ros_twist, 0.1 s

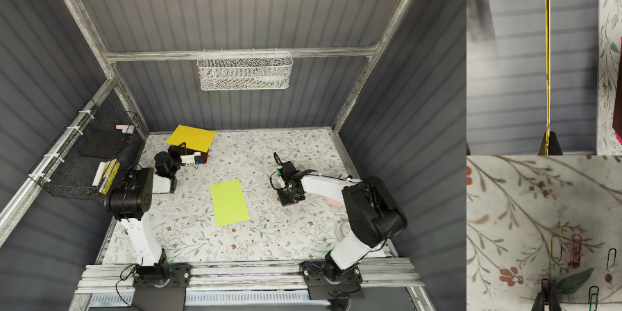R 282 -201 14, 14 0 -99, 22 -97 4, 6. L 525 277 146, 97 -21 -8, -6 7 -100, 0. Camera -79 23 821, 62 2 -79, -1 -100 -3

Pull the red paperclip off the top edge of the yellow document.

right_twist: {linear: {x: 0.000, y: 0.000, z: 0.000}, angular: {x: 0.00, y: 0.00, z: 0.00}}
right_gripper: {position: 0.002}
left_twist: {linear: {x: 0.057, y: 0.064, z: -0.001}, angular: {x: 0.07, y: -0.03, z: 0.38}}
left_gripper: {position: 0.000}
